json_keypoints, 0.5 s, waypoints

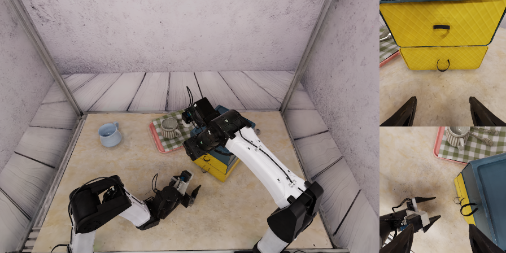R 306 -82 276, 37 27 -89, 57 -82 -1, 71. L 282 -61 63, 74 -60 -32, -64 -77 -3, 67. Camera -133 -57 890, 66 0 -75, -1 -100 -1
{"right": {"points": [261.9, -114.1, 382.6, 280.3, -44.4, 276.3, 332.5, -119.6, 275.5]}, "left": {"points": [193.4, 10.2, 100.8, 254.2, -94.9, 61.4, 309.6, -27.8, 64.3]}}

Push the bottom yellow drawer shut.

{"right": {"points": [261.8, -113.9, 382.6, 280.2, -44.2, 276.3, 332.6, -119.6, 275.5]}, "left": {"points": [189.1, 10.2, 106.3, 250.8, -96.1, 71.4, 306.2, -27.7, 71.9]}}
